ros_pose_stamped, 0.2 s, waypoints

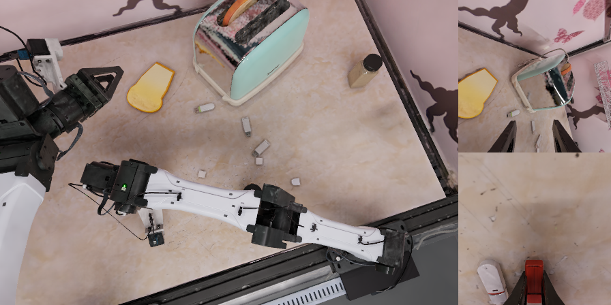R 272 162 14, 1 10 -99, 7 99 10, 16. L 483 134 231, 56 -72 -40, -20 -59 78, 37. Camera 164 7 750, 21 -8 -97, -30 -95 1
right_pose: {position: {x: 0.2720, y: 0.1616, z: 0.0144}, orientation: {x: 0.035, y: 0.998, z: 0.050, w: 0.005}}
right_gripper: {position: 0.0157}
left_pose: {position: {x: 0.4835, y: 0.1338, z: 0.2311}, orientation: {x: 0.836, y: 0.049, z: 0.310, w: 0.449}}
left_gripper: {position: 0.0374}

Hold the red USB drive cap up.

right_pose: {position: {x: 0.2707, y: 0.1613, z: 0.0157}, orientation: {x: 0.035, y: 0.998, z: 0.054, w: 0.005}}
right_gripper: {position: 0.0345}
left_pose: {position: {x: 0.4834, y: 0.1338, z: 0.2309}, orientation: {x: 0.837, y: 0.048, z: 0.310, w: 0.449}}
left_gripper: {position: 0.0385}
